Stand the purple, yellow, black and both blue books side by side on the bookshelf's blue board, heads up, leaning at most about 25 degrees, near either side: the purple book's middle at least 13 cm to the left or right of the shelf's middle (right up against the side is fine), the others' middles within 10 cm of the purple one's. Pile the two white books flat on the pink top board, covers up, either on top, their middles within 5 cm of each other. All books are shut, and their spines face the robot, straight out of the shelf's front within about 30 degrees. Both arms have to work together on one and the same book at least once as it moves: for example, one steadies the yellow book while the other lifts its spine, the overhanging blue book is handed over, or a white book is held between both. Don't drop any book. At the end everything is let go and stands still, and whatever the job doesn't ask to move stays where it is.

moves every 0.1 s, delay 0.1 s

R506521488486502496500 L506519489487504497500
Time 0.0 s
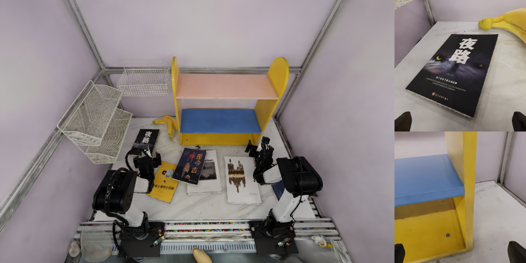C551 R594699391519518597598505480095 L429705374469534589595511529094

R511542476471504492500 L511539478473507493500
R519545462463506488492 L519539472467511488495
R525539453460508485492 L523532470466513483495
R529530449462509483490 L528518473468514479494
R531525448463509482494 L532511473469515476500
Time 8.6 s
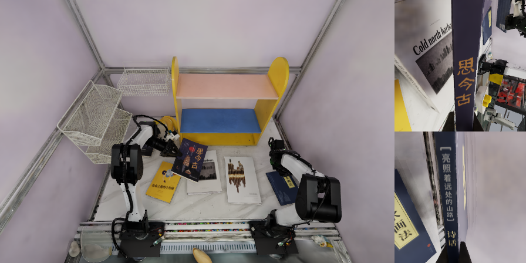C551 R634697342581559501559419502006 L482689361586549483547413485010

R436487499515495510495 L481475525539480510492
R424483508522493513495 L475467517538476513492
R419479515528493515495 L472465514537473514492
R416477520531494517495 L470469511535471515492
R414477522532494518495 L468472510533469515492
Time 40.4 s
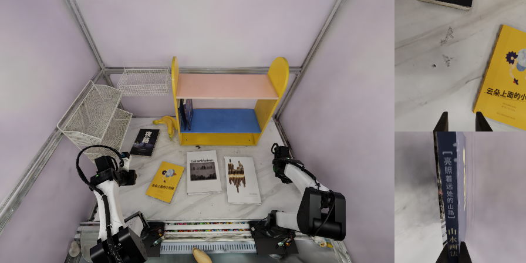C551 R636700335578562503562422504006 L423693333508587549599489503022

R500494493500502497495
R500494494500501497495
R500494495500501497495
R500494496500501497495
R500496497
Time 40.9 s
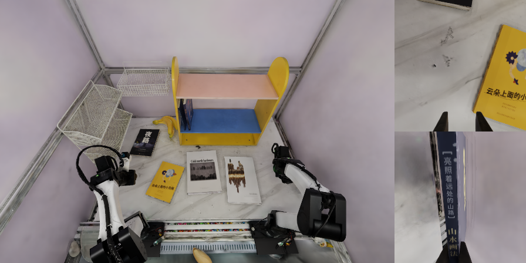C551 R635699334579561502561421503006 L423693333508587549599489503022

R500498498
hold
hold
hold
hold
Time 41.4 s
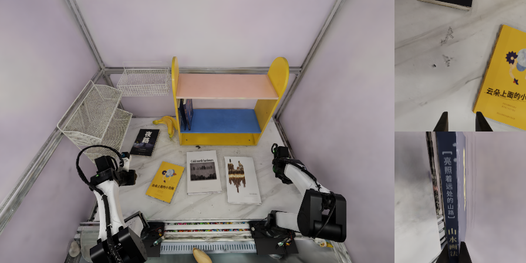C551 R636698333580560501560420503006 L423693333508587549599489503022

R487498495501499503495
R474497489501499505495
R453489495509497508495
R440484502516496510495
R428480514525494513495
R423479519529494515495
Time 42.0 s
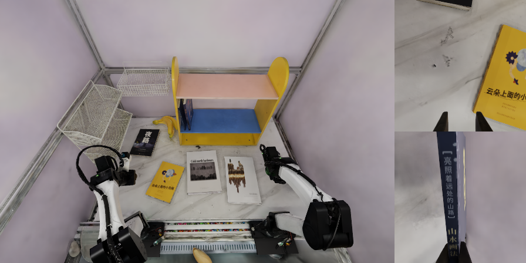C551 R620693336577562517563422500006 L423693333508587549599489503022

R420479522531493518495
R418478524532493519495
R415477525532493520495
R413476528532493520495
R411473529533493521495
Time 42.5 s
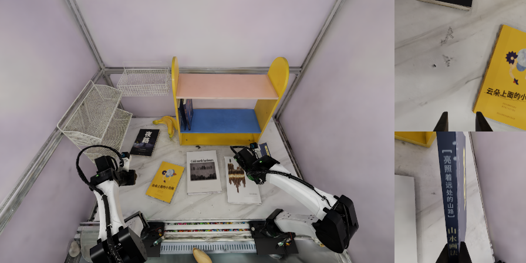C551 R584682347555562557580442486006 L423693333508587549599489503022

R409469531534493522495
R407464531535493524495
R405460532536493525495
R411460528534493523495
R417459525532493522495
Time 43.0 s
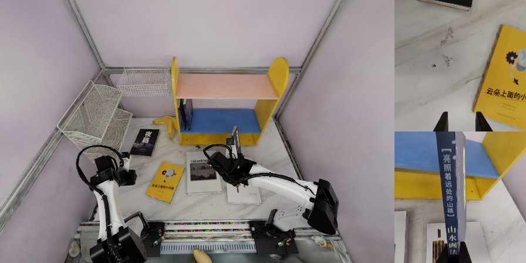C551 R547671357529545585594472483006 L423693333508587549599489503022

R429461521528494518495
R437463518525494515495
R446465516523495513495
R450467514521495512495
R454470512519495511495
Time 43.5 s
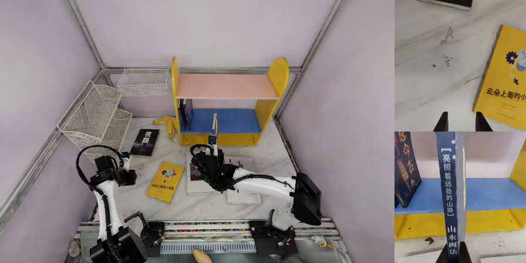C551 R521661363513520597599494488006 L423693333508587549599489503022

R456472510518494510495
R456477509517493507495
R455480509516493505495
R457492509511492498495
R459503509506492492495
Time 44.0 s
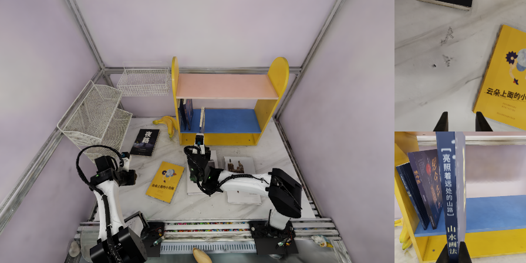C551 R506656366508503600600501492006 L423693333508587549599489503022

R471503506504493493495
R479500504503494496495
R486498502503494499495
R487497502503494501495
R487498502502494501495
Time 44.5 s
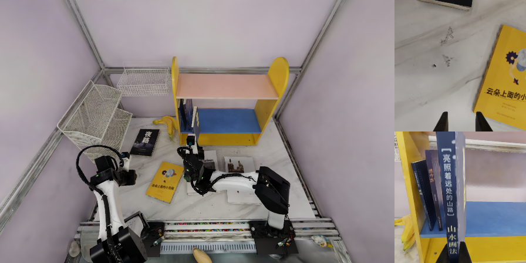C551 R500657367507500600600494493006 L423693333508587549599489503022

R487499502502494501495
R488500502502494500495
R491501502501496500495
R495501501
hold
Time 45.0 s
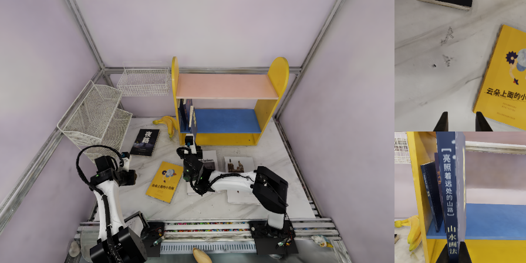C551 R497657368503499600600494497006 L423693333508587549599489503022

hold
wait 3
R501501504
R501502507499500499495
R502503515
R501504522
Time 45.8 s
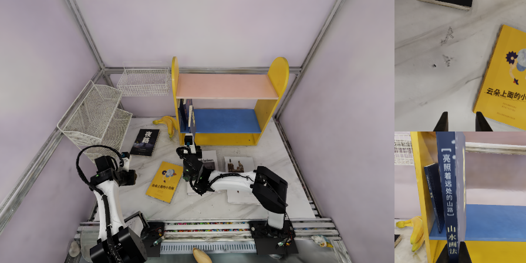C551 R496656368501498600600495499006 L423693333508587549599489503022

R502506530
R503507536
R501509539
R499510541498498498495
R498514545498498498495
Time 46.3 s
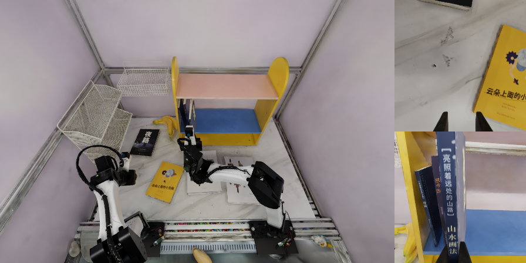C551 R497656380502498600600494498006 L423693333508587549599489503022

R497517549497498497495
R497519550497499497495
R497519549497499497495
R496517541498499497495
R494515535
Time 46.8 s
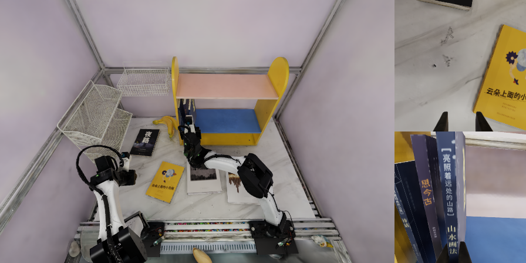C551 R496661399502499600600492498006 L423693333508587549599489503022

R494512527500499499495
R494510521
R498512513
R501514508
R504513505
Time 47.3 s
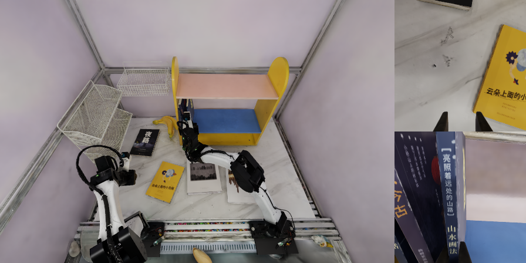C551 R493664408501499600600492499006 L423693333508587549599489503022

R504513504499501499495
R504512504
R504511504
R504510503
R504509503
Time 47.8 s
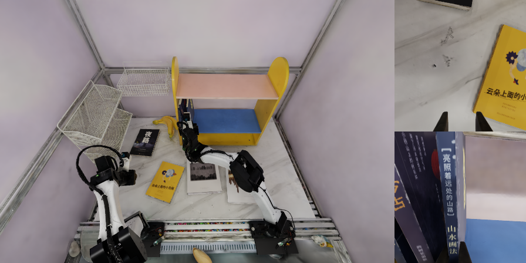C551 R493666408501500600600492499006 L423693333508587549599489503022

R504509503
R504509503
R503509503
R503508502
R503506501
R502503500
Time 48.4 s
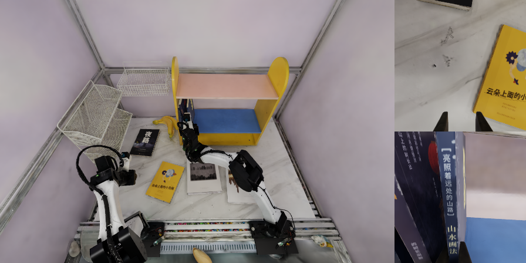C551 R493668409501500600600491499006 L423693333508587549599489503022

hold
hold
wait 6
R500499500500500500514
R500499500500500500511
R500499500500500500508
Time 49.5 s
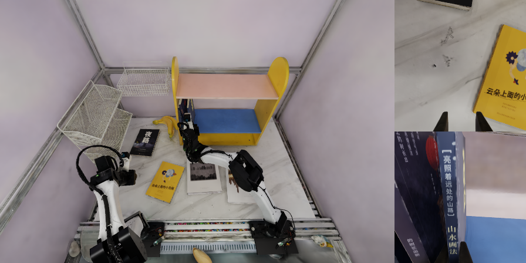C551 R494668409501500600600491499012 L423693333508587549599489503022

hold
hold
hold
hold
hold
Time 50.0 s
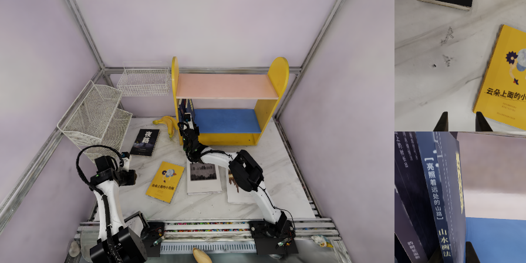C551 R494668409501499600600492499017 L423693333508587549599489503022

hold
hold
L499500500499499500500
L498500500499497500500
R501496494501501501500 L509502502498496499500
R502493488503501502500 L520504503497495499500
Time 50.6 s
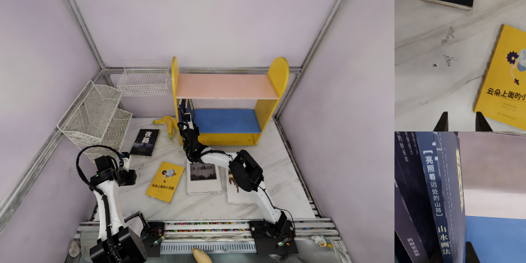C551 R494668409501500600600491499017 L423693333508587548599489504022

R502490477503501503500 L537506505496497498500
R503485468504502505500 L546509506495496497500
R506484457502501503500 L553514506493495496495
R508486449499499501500 L556517506492493495495
R527505445490498498500 L561520506491492495495
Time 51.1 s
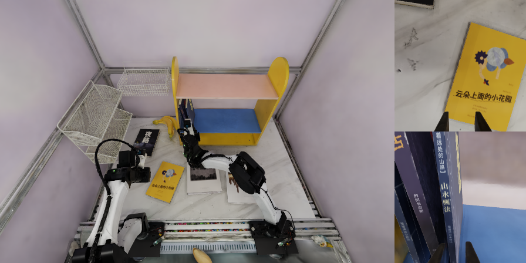C551 R495673400502503600599487499017 L443693336513589544599487497019

R543523445481497497500 L566520507490492495500
R561533448473496502500 L572520506489493495495
R567537450468495508500 L576517508490493495500
R568537452466494514495 L579514510490494496500
R568538454465494517495 L579514509489495496500
